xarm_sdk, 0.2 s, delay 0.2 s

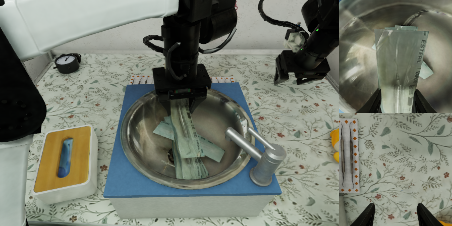R 417 -308 120, 33 -1 -94, -1 -100 1, 59. L 249 4 169, 1 0 -100, 16 -99 0, 43. Camera -71 13 486, 70 3 -72, 3 -100 -2
right.set_servo_cartesian([416.7, -308.1, 120.1, 179.6, -19.2, -0.3])
right.set_gripper_position(542)
left.set_servo_cartesian([248.7, 3.7, 169.4, 180.0, -0.4, 9.3])
left.set_gripper_position(389)

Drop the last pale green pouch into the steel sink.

right.set_servo_cartesian([416.7, -308.1, 120.3, 179.6, -19.2, -0.3])
right.set_gripper_position(550)
left.set_servo_cartesian([248.6, -8.9, 122.6, 180.4, 0.2, 11.7])
left.set_gripper_position(334)
